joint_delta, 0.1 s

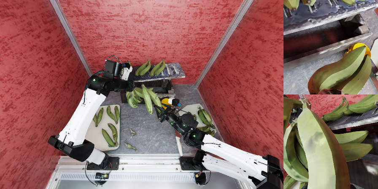R joints 50 59 35 24 12 19, 266 -44 306, 79 61 0, 58 -75 -32, 35. L joints -22 91 113 -63 14 -10, 366 111 374, 58 -49 -65, -42 -86 28, 25. Camera -51 59 797, 63 -1 -77, 0 -100 1

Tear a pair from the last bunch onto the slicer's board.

R501497496512491503489 L500500500500500500490
